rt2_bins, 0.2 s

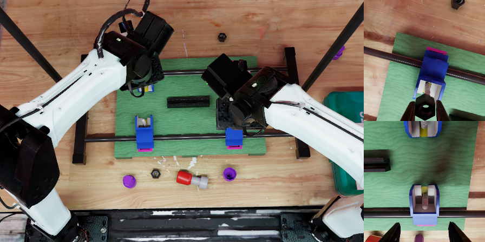R 246 -104 103, 16 1 -99, -1 -100 -1, 57. L 363 123 103, 33 9 -94, 27 -96 0, 21. Camera -7 3 846, 32 3 -95, -1 -100 -3

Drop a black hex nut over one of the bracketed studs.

0 128 128 128 128 128 128 100 129 126 123 128 128 128 230
